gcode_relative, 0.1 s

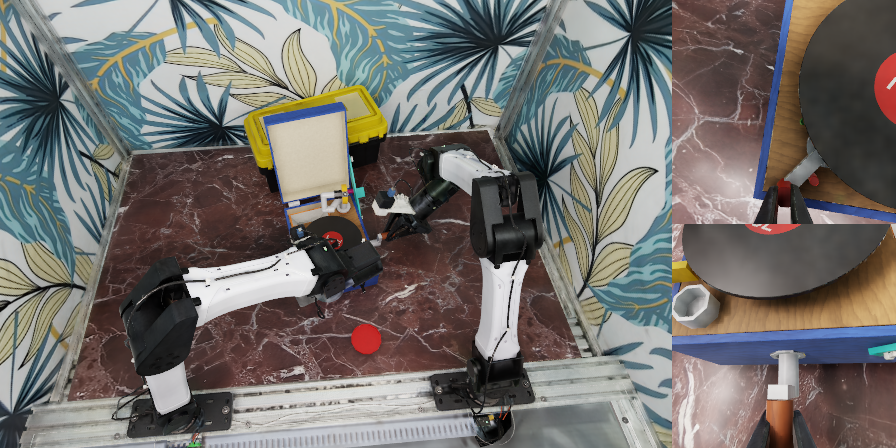R 346 -161 77, -25 68 -69, 97 19 -16, 15. L 229 27 110, 47 18 -86, 35 -94 0, 11. Camera -139 -7 882, 55 -3 -84, -8 -100 -1

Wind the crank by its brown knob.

T1 G91 G1 X0.3 Y-0.5 Z-8.6 A-0.2 B0.4 C0.3 S0.0
T2 G91 G1 X0.0 Y0.0 Z0.0 A0.0 B0.0 C0.0 S0.0
